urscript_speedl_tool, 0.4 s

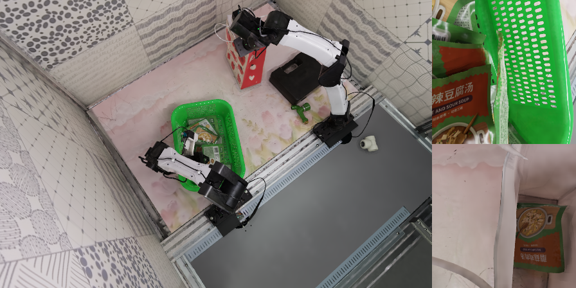R 106 780 658, -24 81 53, 87 -7 49, 2. L -34 893 223, 63 71 30, 76 -64 -8, 4. Camera 1033, 1 95 31, 100 -1 0

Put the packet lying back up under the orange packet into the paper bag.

speedl(in_tool([0.001, 0.000, 0.001, 0.00, 0.00, 0.00]), a=5) # right
rq_move(255) # right
speedl(in_tool([0.000, 0.000, 0.000, 0.00, 0.00, 0.00]), a=5) # left
rq_move(255) # left
